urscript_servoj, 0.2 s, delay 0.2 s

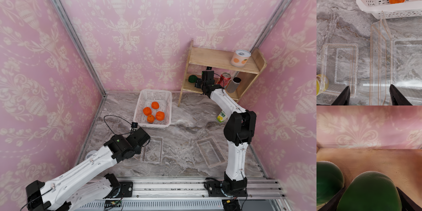R joints 9 127 116 -20 22 12, 625 -272 239, 85 -26 -47, -29 -96 1, 74. L joints -47 62 53 -66 -27 -37, 194 211 162, 48 14 -86, -6 -98 -19, 61. Camera -53 66 798, 63 0 -77, 0 -100 0
servoj([0.1612, 2.2103, 2.0305, -0.3566, 0.3920, 0.2120]) # right
rq_move(57) # right
servoj([-0.8152, 1.0906, 0.9208, -1.1499, -0.4712, -0.6433]) # left
rq_move(92) # left

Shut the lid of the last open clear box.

servoj([0.2056, 1.9993, 1.7700, -0.3114, 0.4379, 0.2378]) # right
rq_move(56) # right
servoj([-0.8014, 1.1409, 0.8973, -1.0502, -0.4876, -0.5991]) # left
rq_move(122) # left
